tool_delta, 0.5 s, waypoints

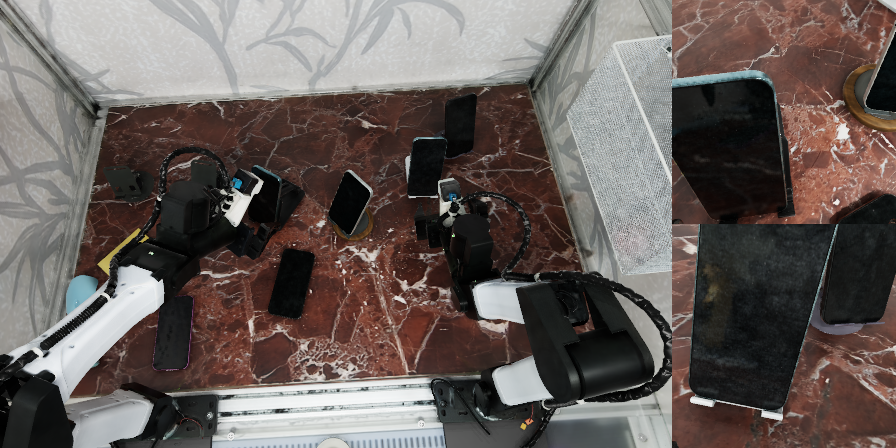R 214 786 380, -3 40 92, 98 -18 11, 91. L -167 723 332, 48 63 61, 79 1 -62, 90. Camera 864, -2 92 39, 100 2 0

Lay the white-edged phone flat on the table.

R500500500500500500500 L536598528481531513501
